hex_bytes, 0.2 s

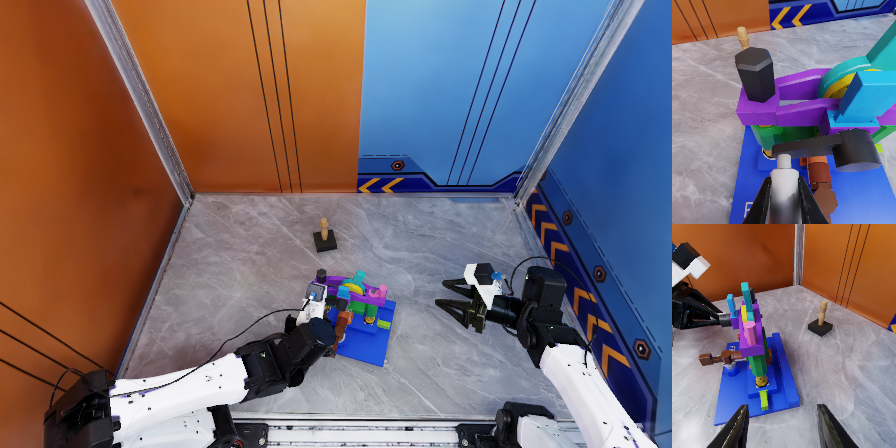R 231 669 381, -85 24 47, 48 0 88, 46. L -43 726 364, 24 50 83, 96 1 -28, 19. Camera 872, -1 75 66, 100 1 0

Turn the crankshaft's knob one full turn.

8008008008008008008238DB8187C07DC87D789FFF
